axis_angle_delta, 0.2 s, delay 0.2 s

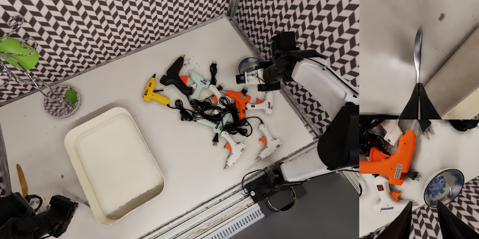R 345 -436 81, 27 -10 -96, 90 -33 29, 46. L 236 347 52, 15 -18 -97, 65 -72 24, 0. Camera 146 5 750, 28 -14 -95, -45 -90 0

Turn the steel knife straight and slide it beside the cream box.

right position: 0.0 0.0 0.0; gripper: 4.6
left position: 0.3 0.1 -0.4; rotation: -0.17 0.95 -0.25 8.5; gripper: 1.6
